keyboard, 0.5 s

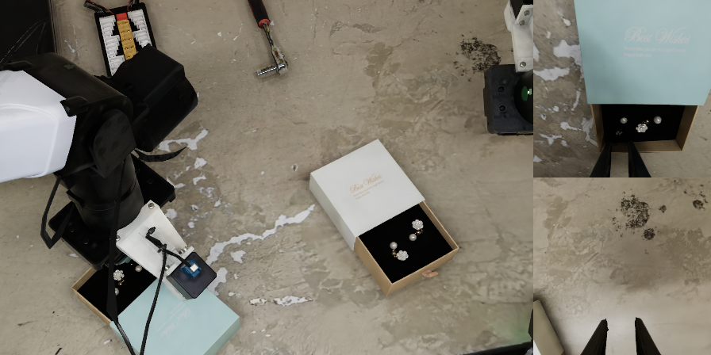R 260 634 447, -3 89 45, 100 0 5, 27. L -140 668 303, 0 100 0, -65 0 -76, 18. Camera 725, 0 87 50, 100 0 0

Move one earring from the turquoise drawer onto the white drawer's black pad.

L> d1 f11 w2
